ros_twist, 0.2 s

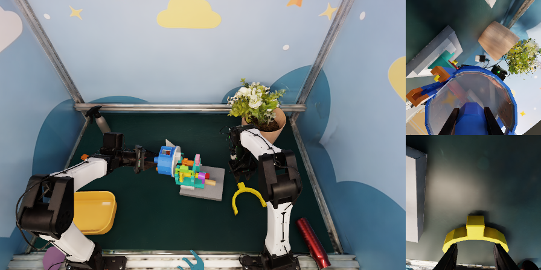R 325 -234 60, -26 -7 -96, 26 -97 0, 46. L 364 118 150, 22 -91 -35, 69 -10 71, 30. Camera -117 -63 898, 63 0 -77, 0 -100 0

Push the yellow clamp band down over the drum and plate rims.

right_twist: {linear: {x: -0.012, y: -0.007, z: -0.042}, angular: {x: 0.00, y: 0.01, z: 0.00}}
right_gripper: {position: 0.046}
left_twist: {linear: {x: 0.000, y: 0.000, z: 0.000}, angular: {x: 0.00, y: 0.00, z: 0.00}}
left_gripper: {position: 0.000}
